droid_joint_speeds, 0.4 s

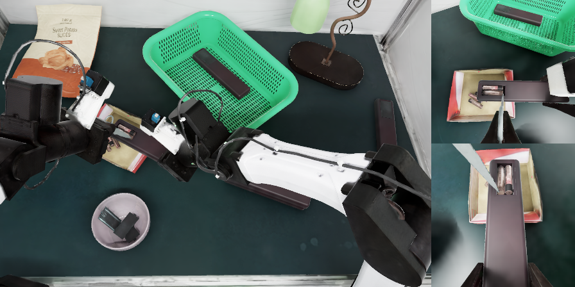R joints 48 109 70 -11 -7 -9, 307 73 78, 33 55 -76, 86 -50 1, 47. L joints -16 69 49 -27 12 10, 319 184 169, 59 -37 -71, -50 -86 3, 4. Camera -7 6 728, 47 -5 -88, -1 -100 5

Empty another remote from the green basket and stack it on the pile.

[-0.01, 0.00, 0.01, 0.00, -0.01, -0.01, 1.00, 0.00, 0.00, -0.02, 0.01, 0.00, 0.00, 1.00]
